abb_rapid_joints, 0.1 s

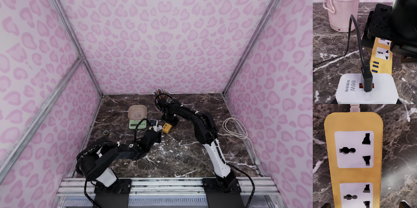R joints 36 136 116 -67 10 68, 397 -44 47, 14 -10 -99, -54 -84 1, 71. L joints -49 90 29 33 -22 -21, 309 49 101, 82 -37 -45, -33 -93 16, 50. Camera -119 50 885, 64 1 -77, -1 -100 -1
T_ROB_R: MoveAbsJ [36.3,135.6,115.6,-66.7,10.2,68.4], vmax, fine, tool0;
T_ROB_R: g_MoveTo 71.5;
T_ROB_L: MoveAbsJ [-48.8,90.3,29.3,33.0,-22.0,-20.7], vmax, fine, tool0;
T_ROB_L: g_MoveTo 49.6;

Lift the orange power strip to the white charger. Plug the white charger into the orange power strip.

T_ROB_R: MoveAbsJ [32.1,127.4,108.3,-66.0,9.8,64.0], vmax, fine, tool0;
T_ROB_R: g_MoveTo 71.6;
T_ROB_L: MoveAbsJ [-48.4,93.1,30.2,37.2,-21.2,-18.4], vmax, fine, tool0;
T_ROB_L: g_MoveTo 38.7;
